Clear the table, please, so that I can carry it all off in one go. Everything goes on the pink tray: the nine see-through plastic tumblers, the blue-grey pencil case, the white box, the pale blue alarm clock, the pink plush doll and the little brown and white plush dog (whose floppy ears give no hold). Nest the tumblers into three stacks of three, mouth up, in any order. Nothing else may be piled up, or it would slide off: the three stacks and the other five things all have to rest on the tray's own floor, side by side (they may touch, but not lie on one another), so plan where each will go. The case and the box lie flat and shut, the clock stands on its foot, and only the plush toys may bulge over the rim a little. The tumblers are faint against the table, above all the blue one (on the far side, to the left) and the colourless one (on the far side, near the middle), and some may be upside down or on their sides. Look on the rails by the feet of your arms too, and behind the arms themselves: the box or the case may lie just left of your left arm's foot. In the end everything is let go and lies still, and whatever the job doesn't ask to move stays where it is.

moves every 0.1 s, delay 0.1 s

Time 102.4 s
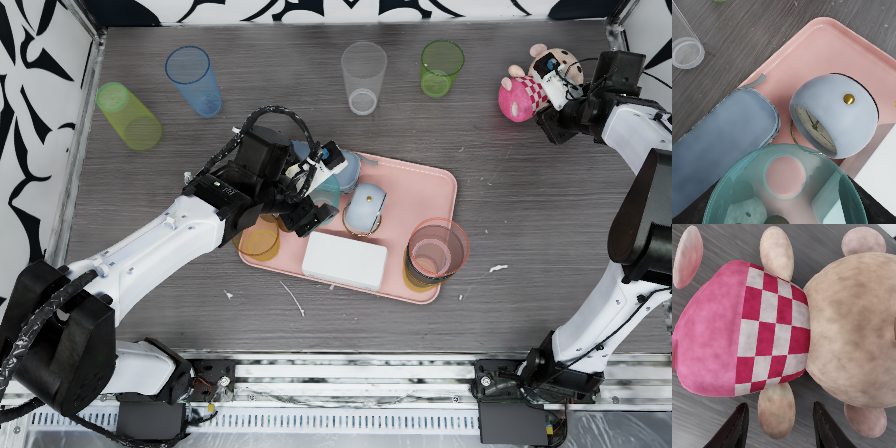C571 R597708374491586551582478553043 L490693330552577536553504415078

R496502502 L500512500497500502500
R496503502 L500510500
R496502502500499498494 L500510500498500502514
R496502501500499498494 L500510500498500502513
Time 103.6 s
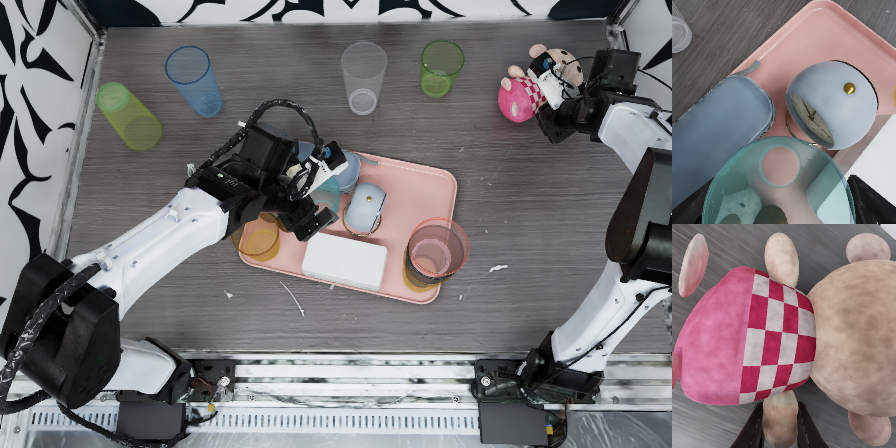C571 R596708374491586550581477554019 L489693328548582530553500415089

R479462474498483501490 L502448510504498497500
R472455469500479502494 L503458520505497496500
R468453468501477503494 L505472528503495496500
R466458465500476503494 L506481534502494496500
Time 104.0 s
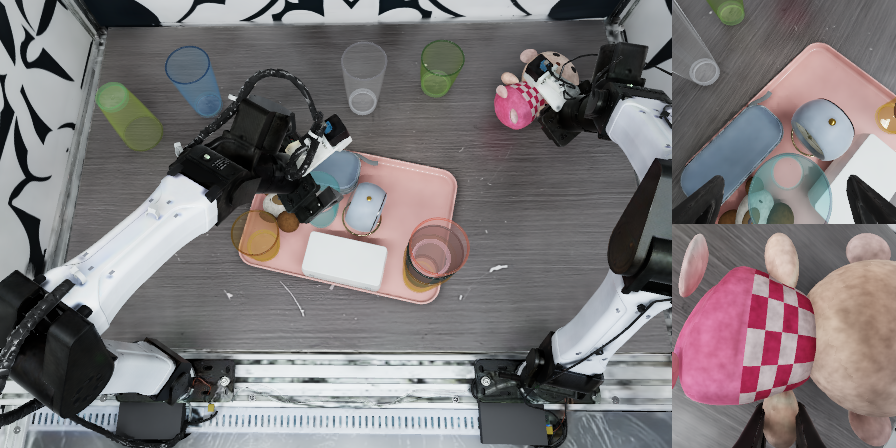C571 R593701368487588545573479565017 L492678333552578536553503416089

R465468461498476503504 L505489539500492496500
R464475459496475504500 L505491541499491496500
R464478458497475504500 L506486545502491494500
R464480458497475504500 L507481547505491492500
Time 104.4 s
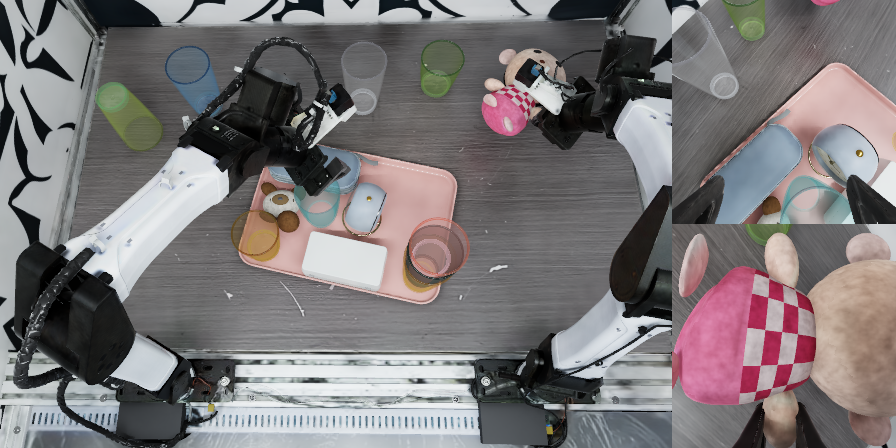C571 R585692361478589541558478578018 L494676344551577539558502419089

R471484465498481504500 L505483536505493493500
R470486465498481505500 L505482537509493490500
R469487463499480505500 L506480542512493488500
R473489467499483505500 L504481536511494490500
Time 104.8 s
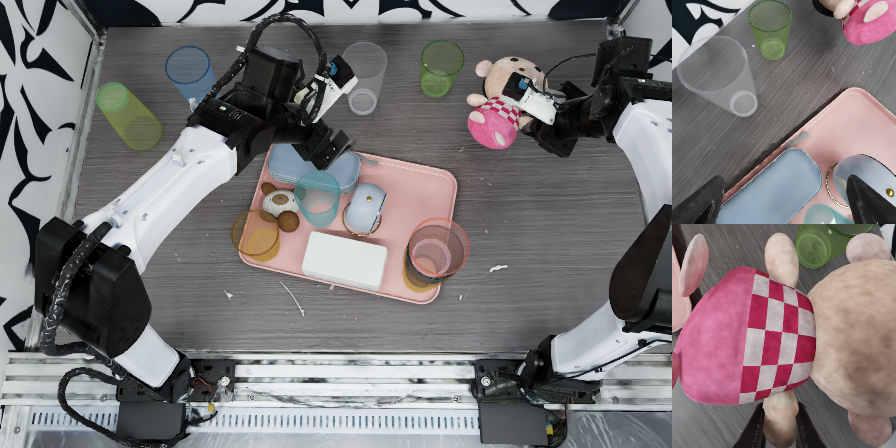C571 R579688355471589536543479588018 L496675355553572545564502423089

R471488465500482505500 L503485535510494490500
R469487464501481505500 L502486535511494490500
R465488459501480505500 L502488535511494490500
R462487457501479505500 L501493533510493491500
